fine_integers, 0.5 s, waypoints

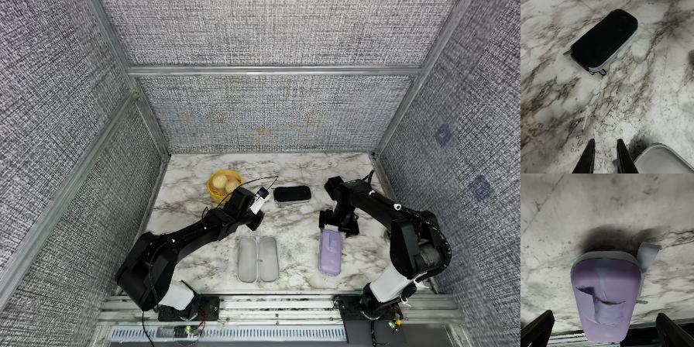R 247 -224 85, -14 2 -99, -25 -97 1, 91. L 310 64 125, 50 -50 -71, -71 -71 1, 19. Camera -125 60 905, 63 0 -77, 0 -100 -1
24690,-22427,8532,-31038,3949,2212,9118,30986,6358,12547,24544,-10126,10131,1932

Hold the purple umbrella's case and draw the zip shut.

24269,-22292,2849,-30641,3930,4118,9239,30986,6358,12547,24544,-10126,10131,1958
